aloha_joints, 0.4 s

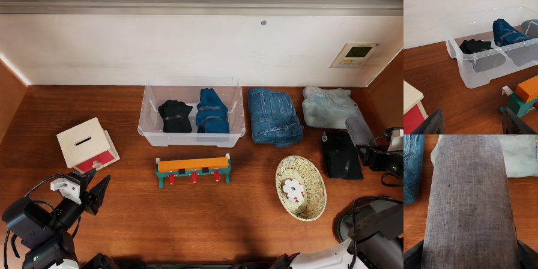R joints -54 110 88 -39 -39 -45, 360 -564 170, 74 6 -67, 4 -100 -5, 61. L joints 39 38 25 -18 60 27, 250 265 219, 88 -39 -27, -40 -92 1, 45. Camera 60 -15 820, 47 -1 -88, 0 -100 1
[0.683, 0.655, 0.441, -0.312, 1.042, 0.472, 0.47, -0.950, 1.929, 1.543, -0.672, -0.686, -0.778, 0.64]

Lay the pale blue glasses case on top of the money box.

[0.683, 0.655, 0.441, -0.312, 1.042, 0.472, 0.48, -0.696, 1.827, 1.567, -0.802, -0.725, -0.868, 0.53]
